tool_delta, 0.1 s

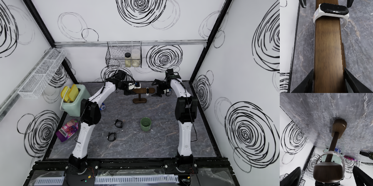R 100 729 648, -70 67 24, 0 33 -94, 91. L -44 737 647, 66 71 26, 2 33 -95, 46. Camera 882, 0 76 65, 100 0 0

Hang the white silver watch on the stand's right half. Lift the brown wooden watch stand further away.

R505502504497497500501 L500500500500500500454
